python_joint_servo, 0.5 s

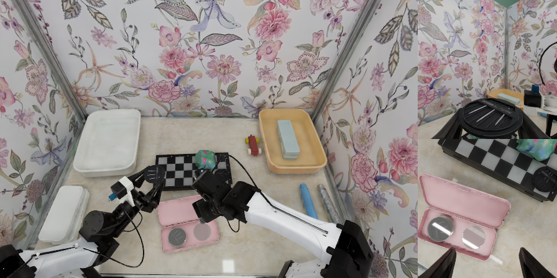R joints 54 80 64 -48 11 20, 218 -59 152, 41 23 -88, 51 -86 1, 75. L joints -37 65 9 78 3 -2, 248 103 276, 71 -60 37, -65 -76 1, 60. Camera -128 -48 898, 64 -1 -77, 0 -100 1
right.servo_j([0.938, 1.393, 1.112, -0.838, 0.194, 0.353])
right.gripper.move(0.075)
left.servo_j([-0.650, 1.126, 0.151, 1.360, 0.049, -0.036])
left.gripper.move(0.060)

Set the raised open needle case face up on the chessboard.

right.servo_j([0.749, 1.658, 2.031, -1.448, -0.084, -0.168])
right.gripper.move(0.080)
left.servo_j([-0.875, 1.319, 0.251, 1.452, 0.029, -0.023])
left.gripper.move(0.053)
